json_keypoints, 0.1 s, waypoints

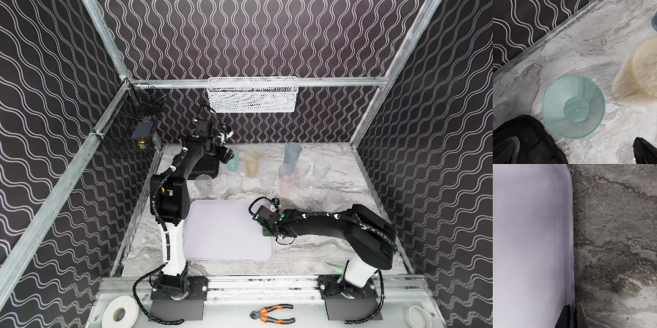R 224 -50 25, 40 3 -92, -4 -100 -5, 4. L 538 160 172, 51 -42 -75, -65 -76 -2, 94. Camera -123 58 881, 63 0 -77, -1 -100 -1
{"right": {"points": [176.6, -53.7, 134.9, 225.0, -38.3, 25.5, 224.0, -62.3, 24.3]}, "left": {"points": [475.8, 210.3, 261.4, 500.3, 116.8, 170.3, 574.7, 203.1, 173.1]}}

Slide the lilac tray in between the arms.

{"right": {"points": [172.6, -87.9, 132.7, 219.0, -77.3, 22.1, 218.6, -97.3, 21.8]}, "left": {"points": [481.2, 212.2, 242.3, 501.8, 119.1, 149.8, 576.4, 205.3, 149.9]}}
